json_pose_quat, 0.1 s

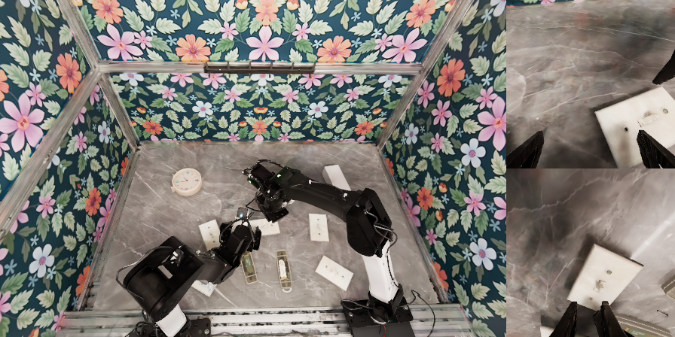R 324 -8 82, 9 9 -99, -88 -45 -12, 23. L 305 81 53, 80 -27 -53, -32 -95 0, 91. Camera -108 106 923, 61 -8 -79, -11 -99 2
{"right": {"position": [0.324, -0.008, 0.082], "rotation": [0.060, -0.852, 0.520, -0.015], "gripper": 0.023}, "left": {"position": [0.305, 0.081, 0.053], "rotation": [0.078, 0.863, -0.142, 0.478], "gripper": 0.091}}

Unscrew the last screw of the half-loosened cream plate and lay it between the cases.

{"right": {"position": [0.313, -0.018, 0.062], "rotation": [0.022, -0.852, 0.522, -0.005], "gripper": 0.022}, "left": {"position": [0.316, 0.069, 0.064], "rotation": [0.119, 0.837, -0.157, 0.511], "gripper": 0.092}}
